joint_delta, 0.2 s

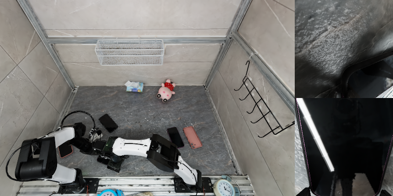R joints 75 126 97 -62 0 3, 115 100 25, 0 0 -100, 95 -32 0, 72. L joints 6 86 37 -54 30 27, 168 240 17, -15 -51 -85, -26 -81 53, 13. Camera -117 -57 888, 64 -1 -77, -1 -100 0

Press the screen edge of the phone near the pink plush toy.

R501508497496501501499 L499503500503497502501
